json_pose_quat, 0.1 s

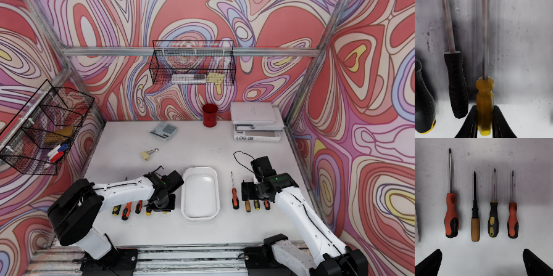R 213 -263 125, 31 0 -95, -1 -100 0, 91. L 196 121 23, 9 5 -99, -1 -100 -6, 14. Camera -122 -57 883, 64 -1 -77, -1 -100 0
{"right": {"position": [0.213, -0.263, 0.125], "rotation": [0.002, 0.987, -0.003, 0.158], "gripper": 0.091}, "left": {"position": [0.196, 0.121, 0.023], "rotation": [0.028, -0.999, 0.007, -0.045], "gripper": 0.014}}

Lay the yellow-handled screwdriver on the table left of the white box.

{"right": {"position": [0.212, -0.264, 0.125], "rotation": [0.002, 0.988, -0.002, 0.158], "gripper": 0.092}, "left": {"position": [0.209, 0.110, 0.022], "rotation": [0.004, -0.997, 0.004, -0.079], "gripper": 0.000}}
